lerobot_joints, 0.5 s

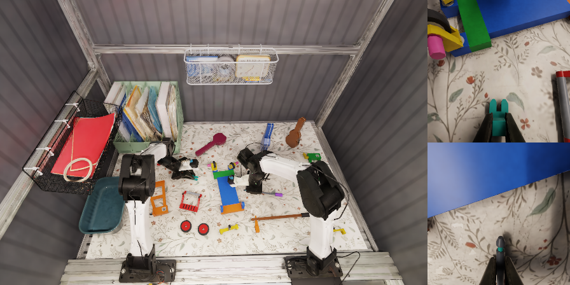R joints 31 116 78 -54 1 -48, 307 -121 15, -2 -2 -100, 98 -18 -2, 7. L joints -4 128 89 -56 43 100, 385 161 24, -11 -68 -72, -98 18 -2, 12. Camera -107 67 894, 63 -1 -78, -2 -100 0
{"right_j1.pos": 30.6, "right_j2.pos": 115.7, "right_j3.pos": 78.0, "right_j4.pos": -53.6, "right_j5.pos": 0.7, "right_j6.pos": -48.3, "right_grip.pos": 8, "left_j1.pos": -3.6, "left_j2.pos": 128.1, "left_j3.pos": 89.2, "left_j4.pos": -56.3, "left_j5.pos": 42.7, "left_j6.pos": 100.3, "left_grip.pos": 14}

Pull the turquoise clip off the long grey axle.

{"right_j1.pos": 30.5, "right_j2.pos": 115.6, "right_j3.pos": 77.9, "right_j4.pos": -52.5, "right_j5.pos": 0.5, "right_j6.pos": -48.3, "right_grip.pos": 0, "left_j1.pos": -3.8, "left_j2.pos": 128.4, "left_j3.pos": 88.2, "left_j4.pos": -55.4, "left_j5.pos": 41.8, "left_j6.pos": 99.9, "left_grip.pos": 0}
